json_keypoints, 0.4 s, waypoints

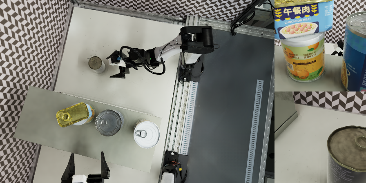R 417 -183 126, 89 34 -30, 35 -94 -1, 95. L 370 190 437, 23 -96 -16, -97 -23 -4, 95. Camera 232 4 1038, 3 -9 -100, -98 -18 -1
{"right": {"points": [309.6, -223.8, 162.5, 396.5, -129.6, 127.0, 436.7, -237.0, 125.6]}, "left": {"points": [342.1, 304.9, 456.4, 314.4, 176.5, 435.0, 426.2, 203.1, 439.4]}}

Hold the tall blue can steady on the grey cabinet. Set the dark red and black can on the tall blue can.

{"right": {"points": [314.6, -231.6, 138.9, 410.8, -146.8, 103.3, 439.9, -258.1, 102.9]}, "left": {"points": [307.8, 280.8, 465.5, 272.0, 154.2, 445.8, 385.2, 174.7, 443.8]}}
